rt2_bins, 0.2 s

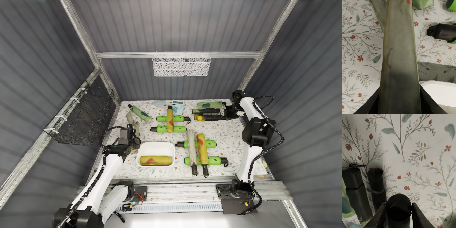R 469 -388 97, 15 2 -99, -99 -2 -15, 33. L 274 298 118, 58 7 -81, 12 -99 0, 43. Camera -53 57 795, 63 -1 -77, -2 -100 -1

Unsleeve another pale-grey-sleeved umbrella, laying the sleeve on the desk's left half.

0 133 128 120 128 128 127 255 136 139 125 128 128 143 242
